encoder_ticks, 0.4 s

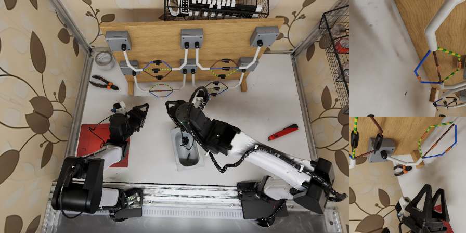R joints 54 93 76 -17 17 93, 319 60 246, 69 49 -53, -37 -40 -84, 27. L joints -10 94 25 42 21 -73, 374 175 88, 76 -51 -40, 27 -31 91, 52. Camera 66 55 886, 32 -1 -95, -6 -100 -1
2666,3102,2913,1859,2238,3112,27,1934,3116,2336,2526,2292,1214,52

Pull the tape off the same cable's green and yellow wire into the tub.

2645,3288,3172,1792,2358,3368,27,1988,3220,2315,2740,2552,1554,52
